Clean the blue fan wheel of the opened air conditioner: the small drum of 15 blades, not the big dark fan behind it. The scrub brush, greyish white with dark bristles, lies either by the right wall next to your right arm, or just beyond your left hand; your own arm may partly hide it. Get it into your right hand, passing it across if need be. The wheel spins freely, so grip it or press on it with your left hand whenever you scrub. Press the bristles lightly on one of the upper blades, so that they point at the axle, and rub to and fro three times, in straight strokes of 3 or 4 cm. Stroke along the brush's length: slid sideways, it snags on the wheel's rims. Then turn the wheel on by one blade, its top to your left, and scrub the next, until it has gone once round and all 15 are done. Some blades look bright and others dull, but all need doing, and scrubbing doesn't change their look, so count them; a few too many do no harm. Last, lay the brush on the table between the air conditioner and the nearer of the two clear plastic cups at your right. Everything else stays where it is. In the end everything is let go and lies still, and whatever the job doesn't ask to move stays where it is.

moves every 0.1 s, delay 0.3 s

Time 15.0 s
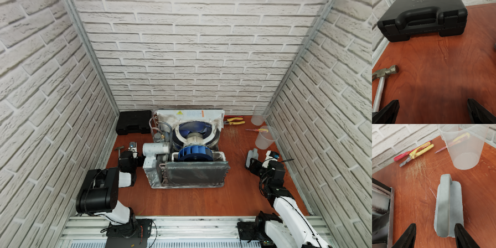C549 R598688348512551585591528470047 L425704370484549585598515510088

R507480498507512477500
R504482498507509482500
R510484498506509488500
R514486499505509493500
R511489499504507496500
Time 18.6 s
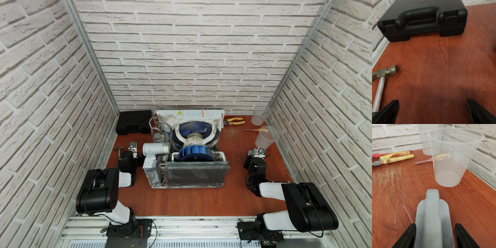C549 R605697359541538583590499456047 L425704370484550585598515510088

hold
hold
hold
hold
hold
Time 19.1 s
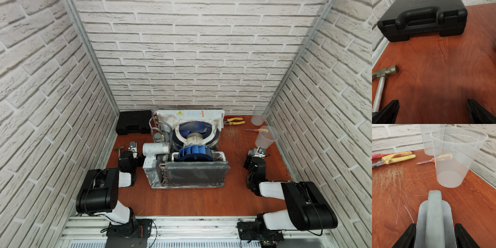C549 R604697360539539584591500457047 L425704370484550585598515510088

R500500500500500500460
R500501500499500500460
R500501500500500500471
R500501500500500500485
R500501499500500500485
R500501499500500500485
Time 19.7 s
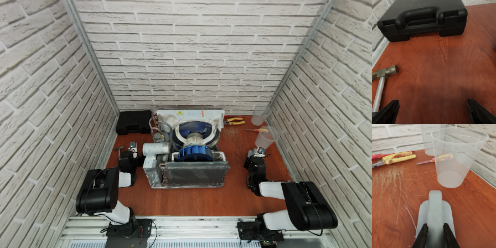C549 R604697360539539584591500458015 L425704370484550585598515510088

R499479499501496501490 L496478499501500498493
R499457499502492502490 L492456498501500497493
R494444500503485504490 L492435496503500495488
R489442504503480504490 L493425494504500495492
R483466504498478504490 L499443486499501494488
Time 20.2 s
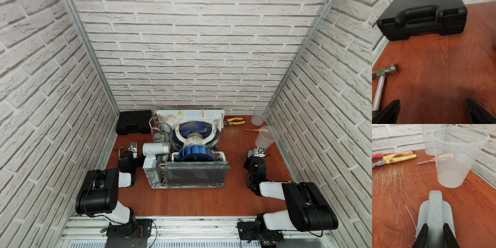C549 R605694360537539584591500459015 L424702368485551585599514509082

R479488503494477504490 L503464479494501493492
R478496502493477505490 L504474477492501493500
R479489501497478505490 L505474475492500493490
R479477503502479505490 L505468474493499493490
R479470503505479505490 L506464472494499493495
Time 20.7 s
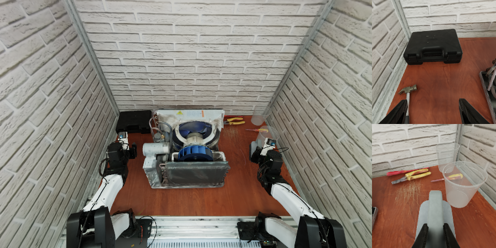C549 R603678362518538591597507478015 L422674366486544589599510511066

R477464501507476506490 L510463465489498490485
R475459499509474506490 L514464458484497488485
R472455496510472506490 L527465457482499490480
R469452493511471506490 L539469457481501492488
R467451490512470506490 L545473456482503496483
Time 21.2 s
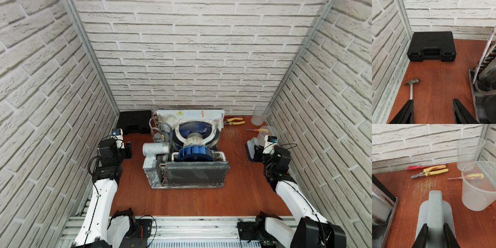C549 R600671363495538592599515500016 L424658357487550586599503513042

R466451487513470505490 L539473455485501500489
R463451484513470504490 L531471455490500502486
R462450482513470504490 L526468457494499503491
R460449481514470504490 L524465462498498500492
R459449481513470504490 L525461467501497497500
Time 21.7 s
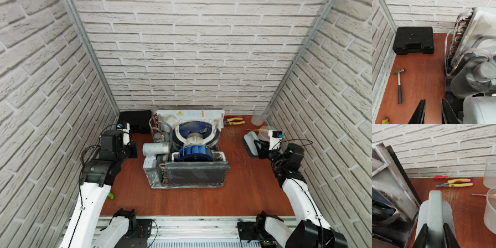C549 R592657362465525590593521531016 L445640344501560580600499499017

R461456481512473503490 L525472480500495496500
R463460483510475503490 L525484490498494497500
R466467484508478504490 L523494498496492498500
R465471485506478504490 L525500501496493500500
R466472485506479504490 L528501501498493500500
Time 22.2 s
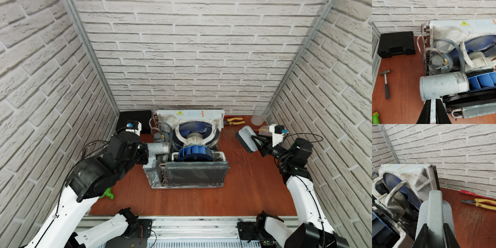C549 R581641357439512578579518559016 L463624333513559580599494489007

R467472485505479504490 L529503501498494500500
R466474486505479504490 L528503500499494500500
R465476486504480504490 L528505500500494501500
R464478486504480504490 L529507499500495502500
R462485486504480504490 L529511498500495503493
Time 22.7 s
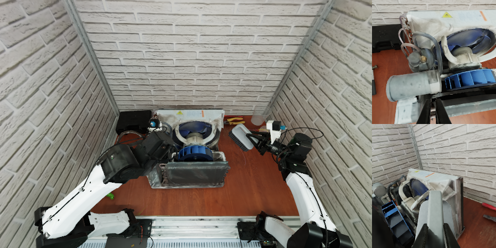C549 R571633354422504563562518576016 L480628334512565575599495489007

R459490487504481504490 L528512498500495503493
R460495487504482504490 L525511497500495503500
R470497489503487503490 L515506499501495502500
R476503488503490503490 L511504499502495502500
R480506487502492502490 L507503498503496502500
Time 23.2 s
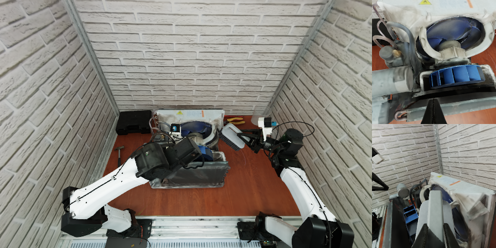C549 R558630352410499544544517588016 L494634332510568573599497489000

R479508487501492502490 L508503497503497502500
R482507488501493502490 L506504498502497503500
R485507490500494502490 L504503500502496503500
R487507491500495502490 L503501501503497503500
R488506492499495501490 L502500500503497503500
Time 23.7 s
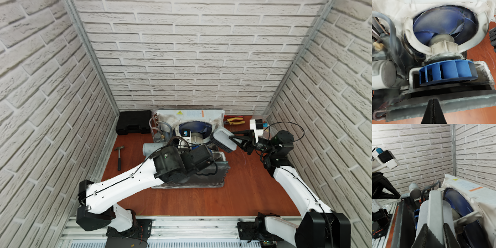C549 R548631348405495531530513594016 L503639330508569572599498490000

R488506492499495501490 L501498500503497503500
R489506492499496501490 L501499501503497503500
R489507493499496501490 L500499501503498503500
R492507494498497501490 L497498501503498503500
R494506496497498501490 L496496501503498503500
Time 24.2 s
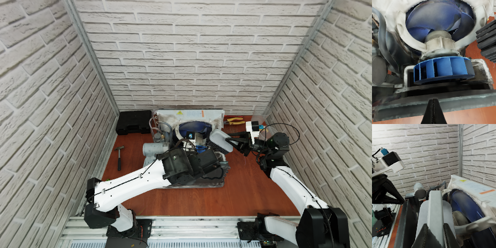C549 R545632346404493526525512596016 L506641329507570571600499491000

R496505496497499501490 L495496502503498503500
R496505496497499501490 L495496502503498503500
R496505496497499500490 L494496502503498503500
R496505496497499500490 L494496502503498503500
R497504497 L495496502503498502500
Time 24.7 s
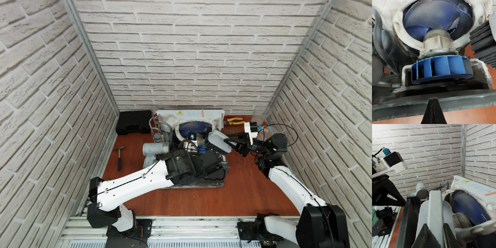C549 R544632346403493525524511597016 L507642329507570571600499491000

R499503498 L496497501
L497498501
hold
R500498499
R500498499
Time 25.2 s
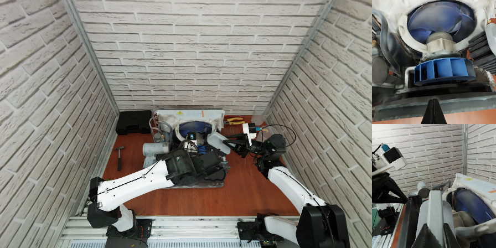C549 R543634345403493523522514597016 L506641330504568573600501493000

hold
hold
hold
hold
R500501501 L500506513505498500500
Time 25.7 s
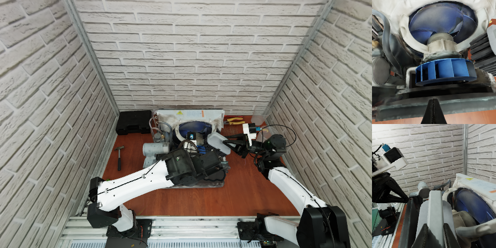C549 R542633344403493523522514596016 L505641330504568574600502493000

R499502501 L500512526510495499500
R499503501500500501490 L497518535514493500500
R498504501 L493516539517492499500
R498504501 L489508538520492497500
R498503502500500501490 L486503536521491496500
R499504503 L492499523514495495500
R499505504 L500497511507499495500
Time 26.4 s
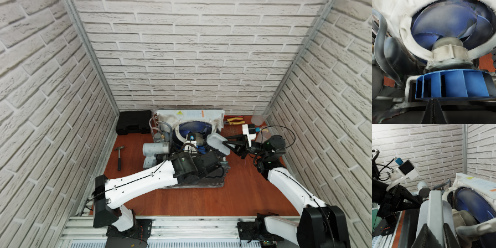C549 R542634344403493524522514596016 L504651340495559581600507502000

R498506504499500501490 L506498501501503495500
R498506504 L505502496497505497500
R498505504499499501490 L507510491492508498500
R499505504 L509516487487510498500
R499504503 L507515488489509498500
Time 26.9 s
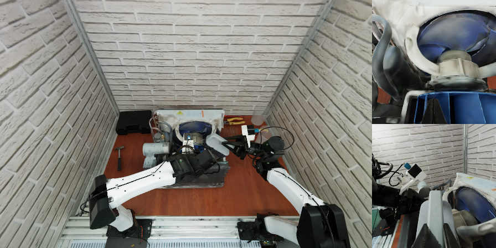C549 R541636344403492523522514596016 L502653346493551586600504506000

R498504502499500501490 L504511490492507499500
R498504502 L503510492493506499500
R498505503 L503511493493506500500
R499505503499500501490 L503511492493506500500
R499505504 L504511492493506500500
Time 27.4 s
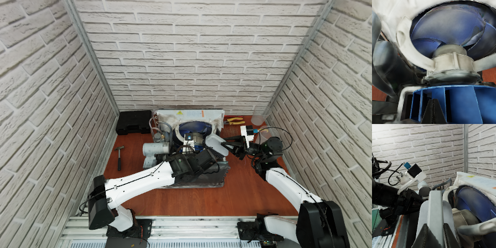C549 R541637344403492523522515596016 L504654344498555583600502502000

R498506504 L504511493494506500500
R497508503 L503508496496504501500
R495510503 L503507497498502501500
R497509503 L503507497
R497508504 L503507497
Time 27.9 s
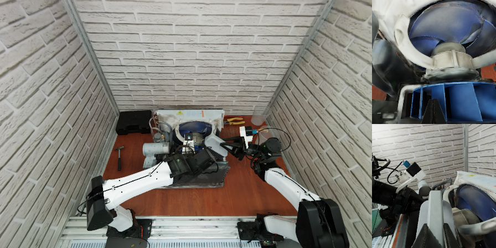C549 R540638344403491523521516596016 L504654344500557582600502499000

R497507504 L504507497497502500500
R497508503 L504507497497502500500
R496509503 L504507497497502500500
R496509503 L503507497498502500500
R497507503 L503507497
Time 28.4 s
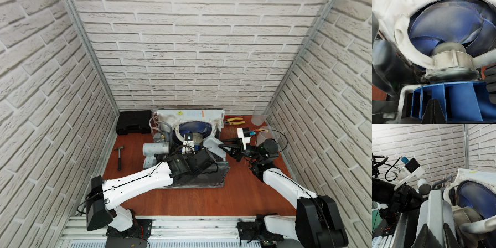C549 R539641344403492523521517596016 L504654344500557582600502499000

R498506503 L503506498
R499506503 L503506498
R499506503 L503506498498502500500
R499506503 L503506498
R499506503 L503506498498502501500
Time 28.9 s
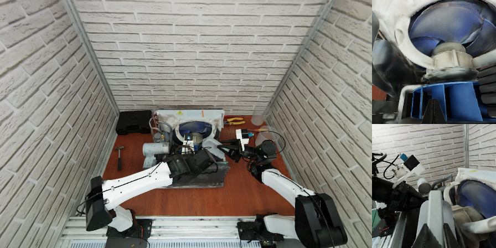C549 R538642344403491523521516596015 L504654343500557582600502499000

R499505503 L503506498497501501500
R499505502 L503506498497501501500
R499505502 L503505498497501501500
R500505502 L503505498
R500505502 L503505498
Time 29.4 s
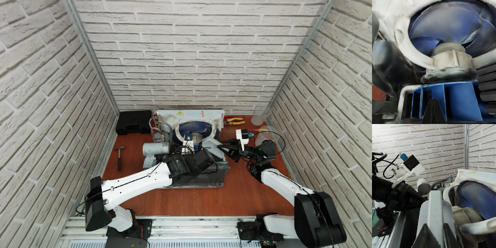C549 R538642345403490523521514597015 L504654343500556583600501499000

R500505502 L503505498
R500505502497500500490 L503505498
R500505502497500500490 L503505498
R500505501 L503505498
R500505501 L503505498
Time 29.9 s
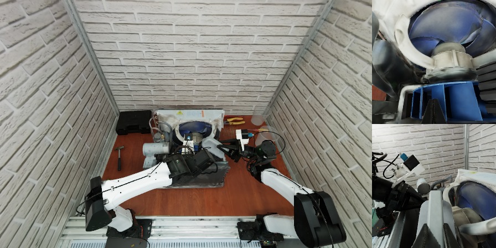C549 R538642345403490523521514597016 L504654343500556583600502499000

R500505501 L503505498
R502501501497500501490 L503505497497502500500
R504497501497499501490 L504506497496502500500
R503498501497499501490 L504506497496502500500
R502500500 L504506497496502500500
R492496502 L504506497496502500500
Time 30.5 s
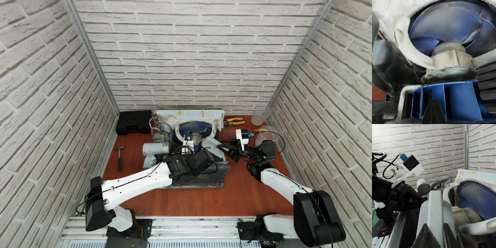C549 R538642345403490523521515597016 L504654343500557582600502499000

R481493505 L504506497496502500500
R472488508 L504505497497502500500
R467485509 L506505497497502499500
R487496503 L508503497497503498500
R500500500500500500490 L500500500500500500500
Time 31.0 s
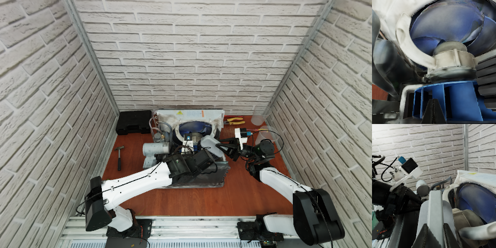C549 R535641346403489523521515596016 L503655343499557582600503499000

R500500500
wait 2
R510500497498501500490 L500497502502499500500
R518500495497502499490 L499495503503498499500
R523501492496503499490 L498493504505497499500
R523499489496502499490 L498492505506496499500
R518495487 L497491506506496499500
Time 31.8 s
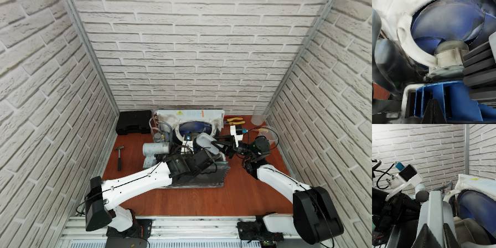C549 R532639348404488524522515596015 L502655343499558582600504499000

R514491486500498500490 L496491507507495500500
R511489487 L496491507506495500500
R507487487503497501490 L495488508508494500500
R504486488504497501490 L494486510510493499500
R503485488504497501490 L493484511511492499500
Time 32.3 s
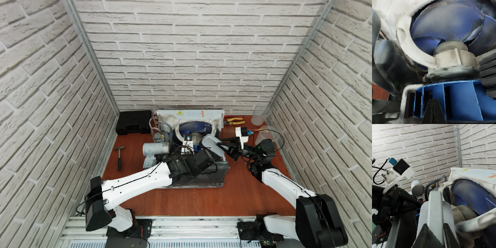C549 R539643347405492530528522593015 L503655343499557582600504499000

R503485488505497501490 L493482513512491498500
R503485488505497501490 L493482513512491498500
R503485490505498501490 L493482512512491497500
R502487494505499501490 L493482511511492497500
R502490498505500501490 L493482510510492497500
